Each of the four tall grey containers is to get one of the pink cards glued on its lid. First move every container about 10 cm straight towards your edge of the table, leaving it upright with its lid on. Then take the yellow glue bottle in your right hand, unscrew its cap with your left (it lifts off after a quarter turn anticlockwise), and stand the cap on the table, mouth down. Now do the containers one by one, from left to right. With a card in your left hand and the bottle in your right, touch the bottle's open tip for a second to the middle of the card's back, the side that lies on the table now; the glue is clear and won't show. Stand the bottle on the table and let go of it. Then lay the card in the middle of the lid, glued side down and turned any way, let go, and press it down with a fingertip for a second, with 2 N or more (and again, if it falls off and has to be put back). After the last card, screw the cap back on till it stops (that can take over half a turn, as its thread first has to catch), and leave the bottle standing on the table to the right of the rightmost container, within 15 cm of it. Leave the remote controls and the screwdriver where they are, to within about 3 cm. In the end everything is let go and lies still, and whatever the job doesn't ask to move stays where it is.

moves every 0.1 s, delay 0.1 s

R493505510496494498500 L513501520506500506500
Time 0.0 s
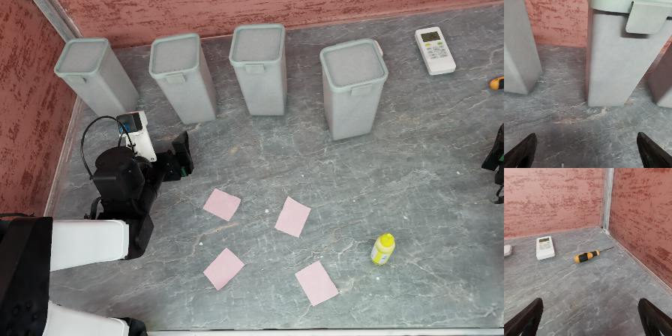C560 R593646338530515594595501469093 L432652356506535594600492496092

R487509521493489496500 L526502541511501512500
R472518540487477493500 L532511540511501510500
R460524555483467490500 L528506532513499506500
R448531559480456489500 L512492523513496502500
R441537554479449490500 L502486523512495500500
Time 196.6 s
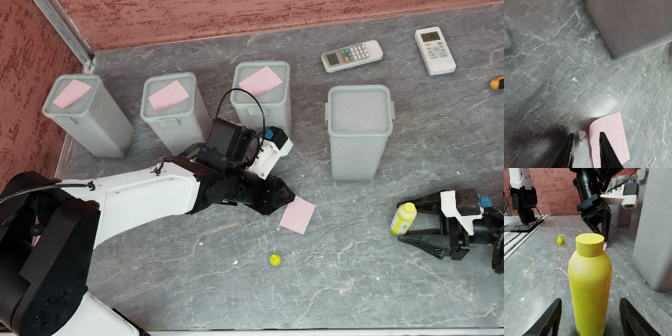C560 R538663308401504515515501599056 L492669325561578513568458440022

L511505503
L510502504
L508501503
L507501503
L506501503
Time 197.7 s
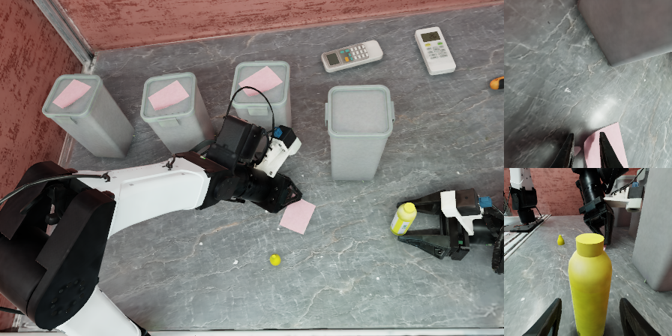C560 R538663308401504515515501599056 L495670326561578512567457439022

hold
L500502500500500501494
L501503499500500501494
L502505498500500501493
L502505497
L501505498500500500485
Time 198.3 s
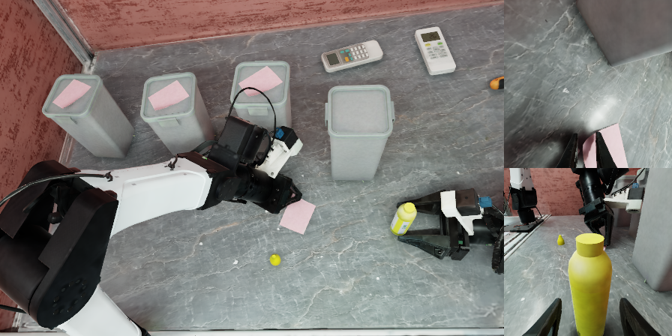C560 R538663308401504515515501599056 L495670326561579512567458439013

L500505498500500500487
L498505498
L496506497
L495504497
L495500496
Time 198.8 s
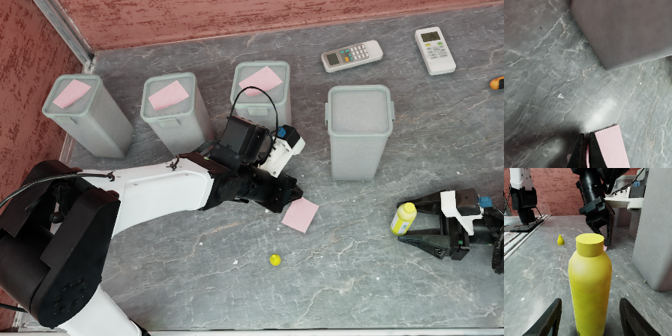C560 R538663308401504515515501599056 L497670326562577512565457438003

L492490494
L489480491
R500500500500500500460 L496462483501497500497
R500500500500500500460 L506446477504495497498
R500500500500500500477 L521433478502488491498
R500500500500500500487 L528432480496481488498
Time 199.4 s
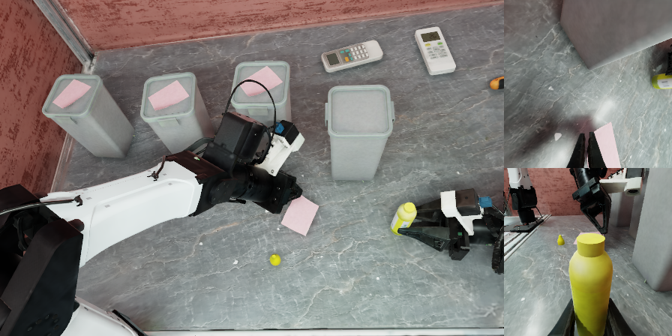C560 R538663308401504515515501599029 L499655321564575517566457438003

R500500500500500500487 L533437490487474485498
R500500500500500500487 L538435500483470483498
R500496500 L543432502484472481498
R500491500 L545432499486475481498
R500487500 L539448495490482486498
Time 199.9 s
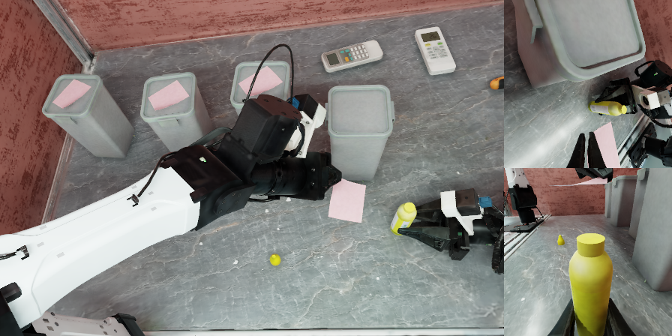C560 R538663308401504515515501599029 L517630318573563525568436463003

R500484500 L533465495494488490498
R500488500 L522490500495492496498
R500493499 L517504504496495500498
R500497498 L515508507498497501498
R500497499 L516506506499499501498
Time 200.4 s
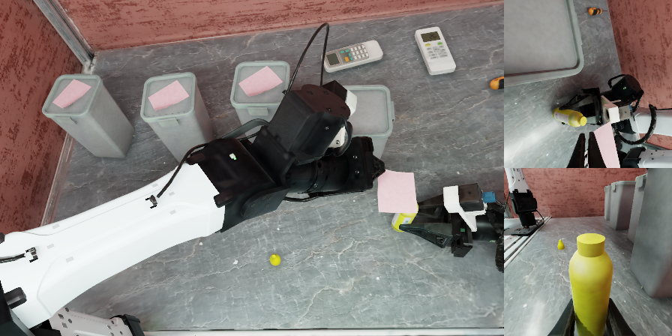C560 R538660308401504515515501599029 L528626316574562526567430474002

R500497499 L515503504500500501498
R500496500 L515501503500501500498
R500497500 L510497503
R500498500 L505495502
L502492502
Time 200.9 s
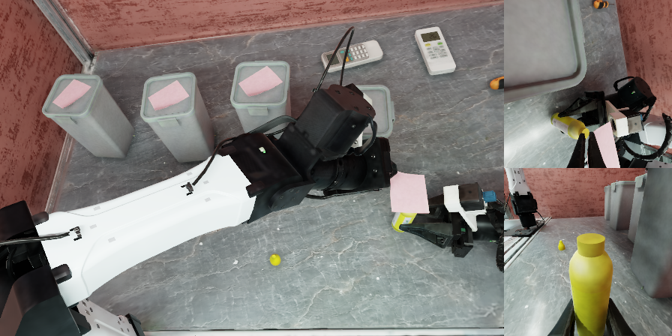C560 R538659308401504515515501599029 L533630317573564524569432475002

L502491502
L501491502
L501491502
L501492501
L501493501
L500494501
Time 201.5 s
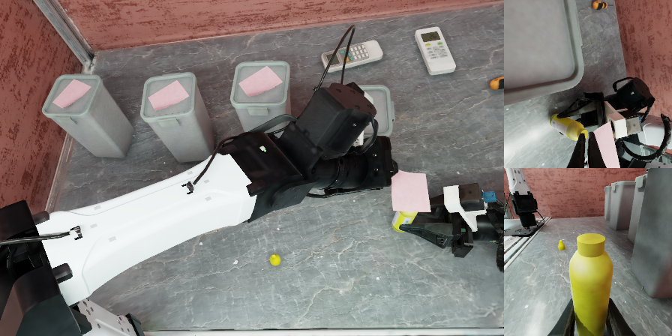C560 R538659308401504515515501599029 L533629317573564525568431475002

L500495501
L500496500
L500497499
L500497500
L500497500
L500497500
L500497500
L499497500
L500497500
L500497500
hold
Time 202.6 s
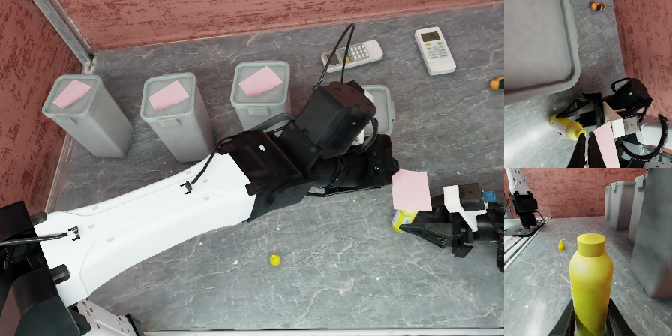C560 R538659308401504515515501599029 L533628317574563525568431475002

hold
hold
L500500500502500503499
L501501500504500506499
L501502500507500511499
L500506499508500515499
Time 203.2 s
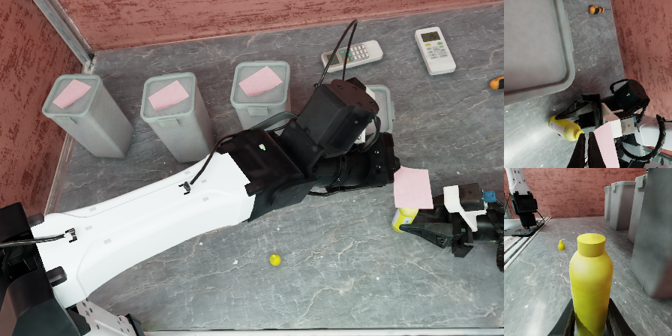C560 R538659308401504515515501599029 L534625317573563528569433472002

L498513500507500518499
L495521501505500519499
L493527502502500517499
L492529501500500514499
L494526501499500510499
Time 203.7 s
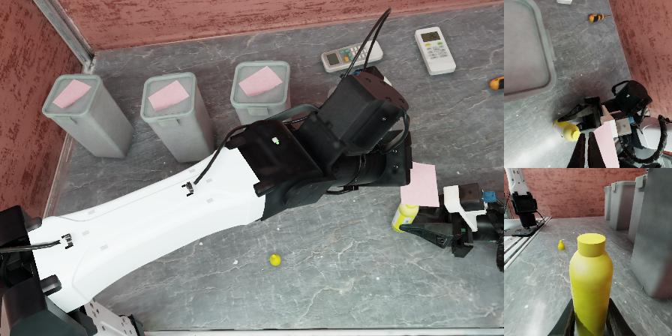C560 R538659308401504515515501599029 L534623317565568533576444466002

L497522500498500508499
L498521500498500507499
L499521500498500506499
L499518500498500505499
L499511499499500503499
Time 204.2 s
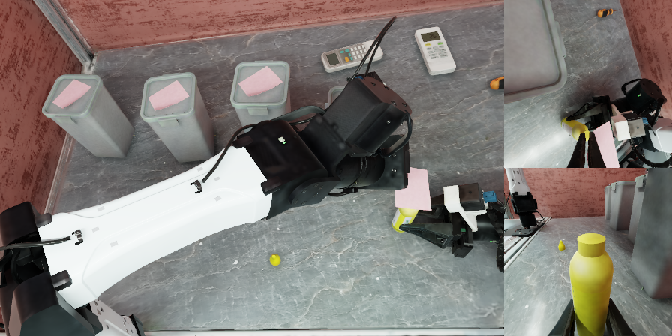C560 R538659308401504515515501599029 L534627317561572533579448467002

L499505499
hold
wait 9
R498495500
R496491500
R494485501
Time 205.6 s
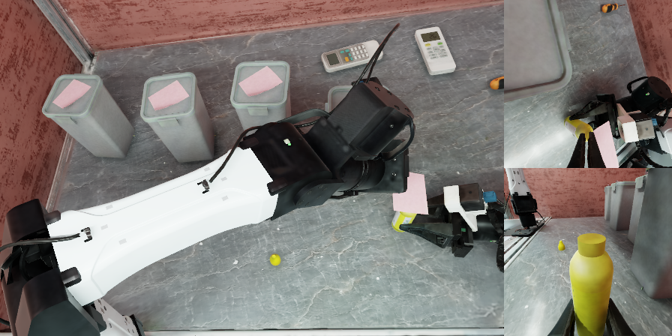C560 R538658308401503515515500599029 L534628317560573532579449467002

R492482502
R491481503
R491482504
R493486505497502499490
R495489505496503499490
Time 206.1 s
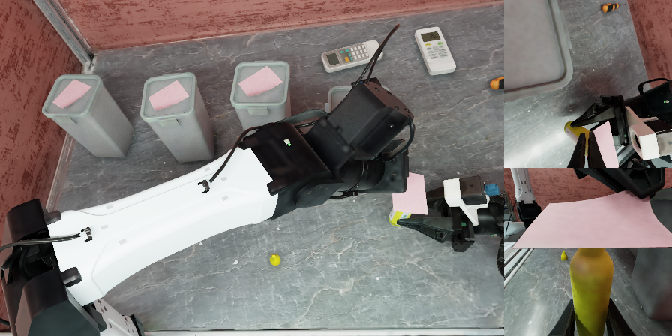C560 R535650308401502512512497599029 L534628317560573532579449467002

R497493505495503499490
R498497505494503499490
R498500505495503499490
R498502505496503499490
R498503506496503499490
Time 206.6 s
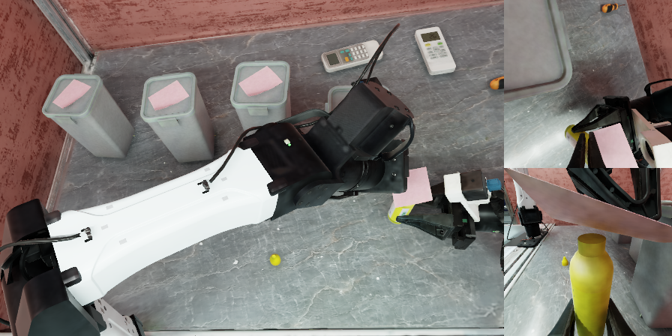C560 R534647308401503513513498599029 L534628317560573533579449467002

R499503506497503499490
R499503506497503499490
R499502506497503499490
R499502506497503499490
R500502505498502499490
R500500504
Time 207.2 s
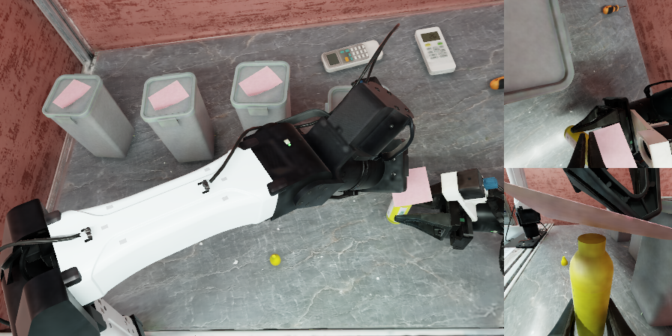C560 R534648309401504515515502599029 L534628318560573533580449467002

R500499502
R500498501
R500498500
R500498500
R500498499
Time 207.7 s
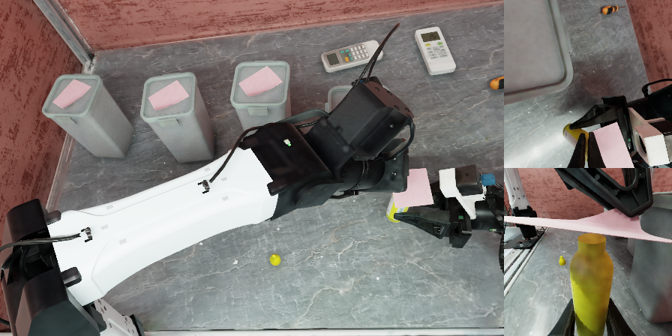C560 R534648309401505516516503599029 L534628318560573533580449467002

R500498499
hold
hold
hold
hold
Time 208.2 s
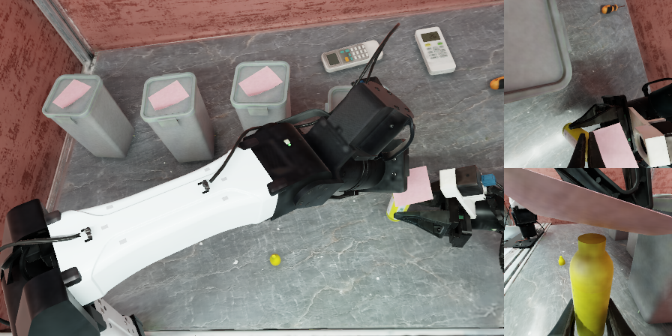C560 R534648309401505515516501599029 L534628317560573533579449467002

hold
R500501499
R500502499
R500504499
R500505499
R500505499
R500505499
R500505499
R500505499
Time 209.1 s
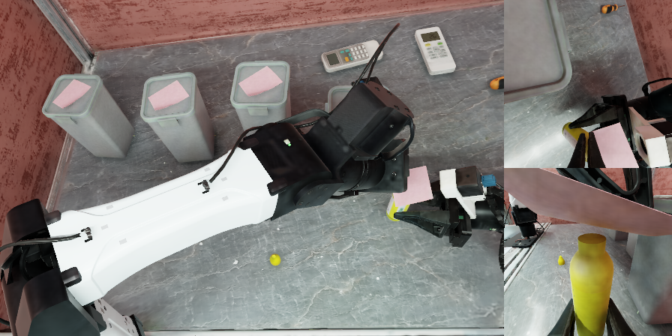C560 R534648309401504515515500599029 L534628317560573533579449467002

R500504499
R500503499
hold
hold
hold
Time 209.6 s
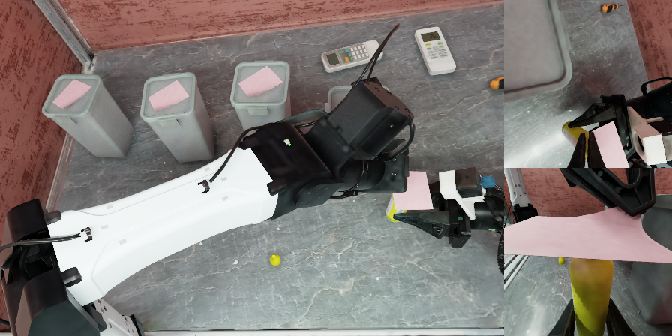C560 R534649309401504515515500599029 L534628317560573533579449467002

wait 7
R501501498
R503501497
R504501497
R505500497
R504499498
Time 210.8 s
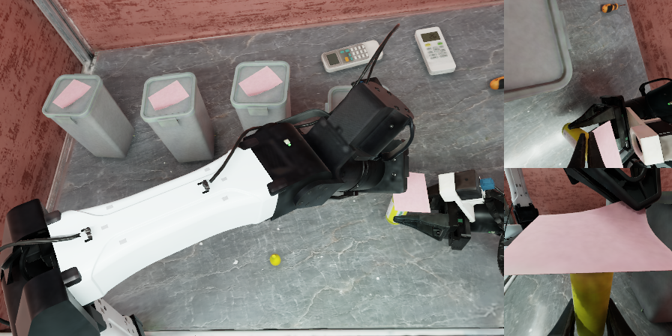C560 R534650308401504514514502599029 L534628317560573532579449467002

R504498498
R502496499
R502496499
R502495500
R502495500
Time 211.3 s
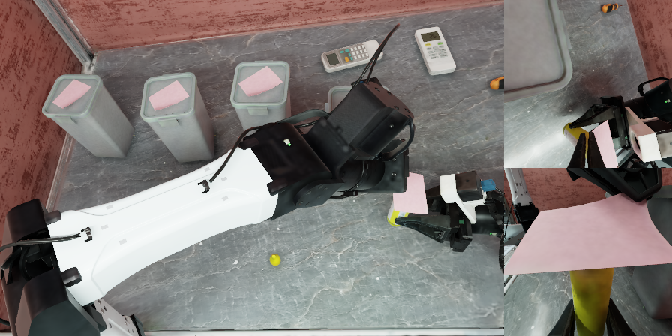C560 R534650308401505514514502599029 L534628317560573532579449467002

R502496500
R501498500
hold
hold
hold
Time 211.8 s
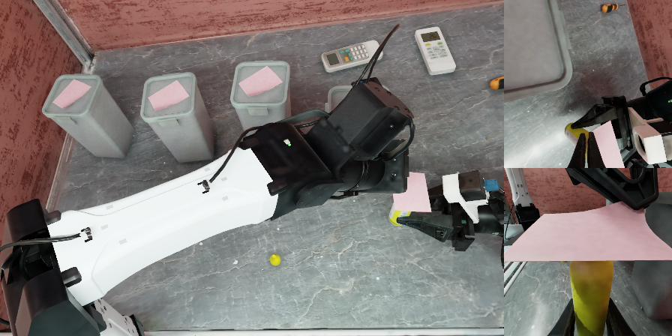C560 R535649308401504514514501599029 L534628317560573532579449467002

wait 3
R504503500 L493498499
R507508500 L487496498
R509514500 L480487501500498497499
R508518500 L477476506500497494499
R504524501 L475463529501490489499
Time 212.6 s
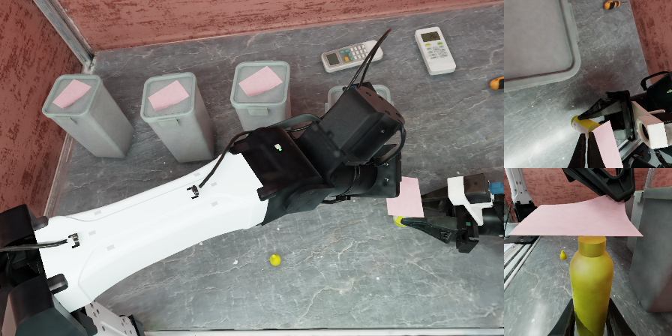C560 R537652308401504516516500599029 L529627316561572532579448468002

R501529501 L476457548500484486499
R499526500 L476464564500479487499
R499519501 L479467572501477487499
R499511502504499501490 L484475569501479488499
R499509502504499501490 L489487564501481490499
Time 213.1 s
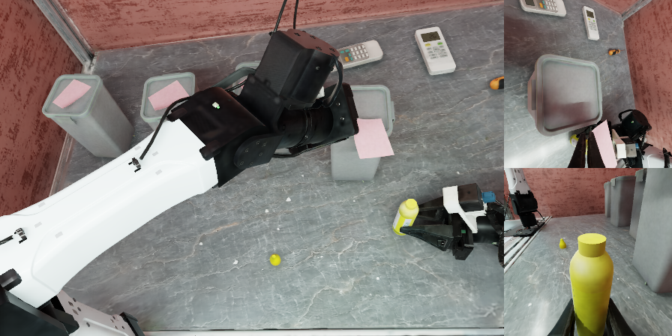C560 R538661308401505515515503599029 L517613338560563549576437488001

R499508502 L499505544499488495499
R499505501 L507513528498494499499
R499503500 L511514517
R499502499 L511513514499499501499
R499503499 L508506511
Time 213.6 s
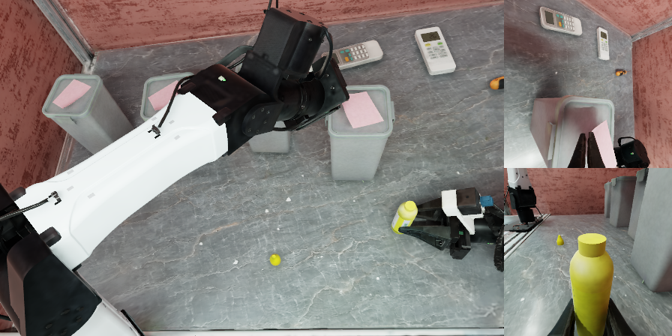C560 R538662308401504515515499599029 L516620348556566551577436498001

R499503499 L507500510
R499504499 L506496509502499498499
R499503499 L505494508503499498499
L505494508503499498499
L505494508503499498499
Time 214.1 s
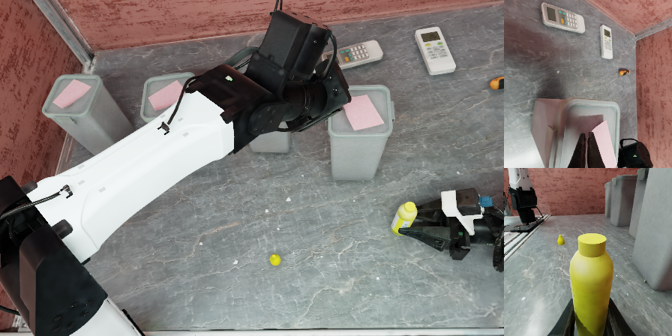C560 R538663308401504515515501599029 L517621348555567550577437499001

R499500500500500500529 L505495508
R499500500500500500529 L504497507
R500501500500500499520 L502499504
L500500502
hold
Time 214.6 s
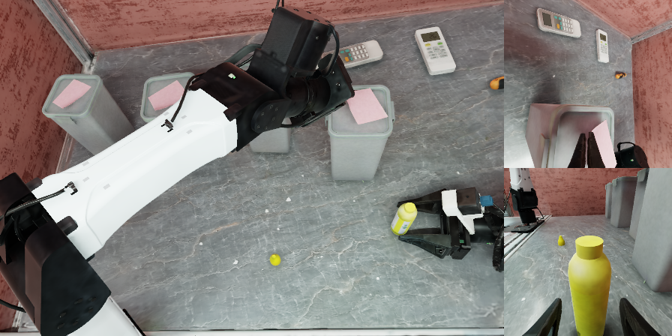C560 R538663308401503514514502599056 L518620350556564552576436498001

hold
hold
hold
hold
hold
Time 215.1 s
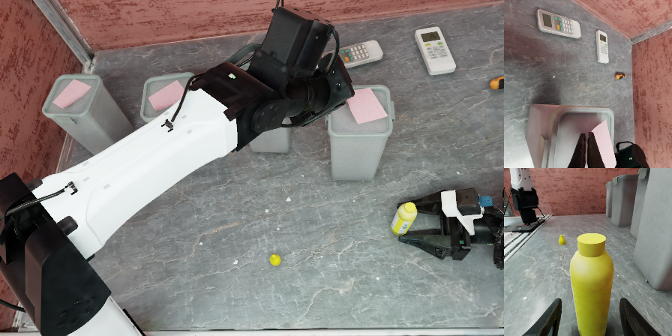C560 R538663308401504514514501599056 L518620350556564552576436498001

hold
hold
L499503502500501498499
L498506504501503495499
L497510505500504494499
